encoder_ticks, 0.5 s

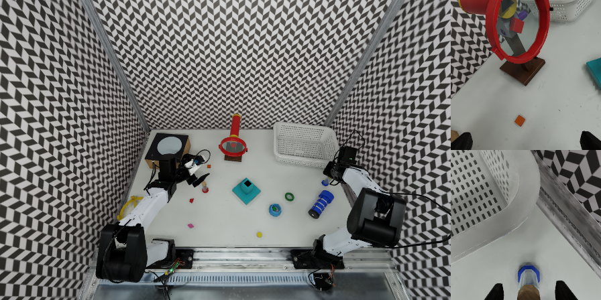R joints -20 89 57 -24 8 15, 355 -461 95, 45 -33 -83, -61 -80 -1, 45. L joints -5 71 38 2 35 42, 347 180 172, 65 -64 -42, -76 -55 -35, 93. Camera -118 68 881, 62 0 -79, 0 -100 0
1816,3060,2691,1772,2143,2214,45,1994,2851,2486,2068,2447,2530,93

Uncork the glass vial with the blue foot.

1816,3062,2674,1774,2131,2202,0,1994,2851,2486,2068,2447,2530,93
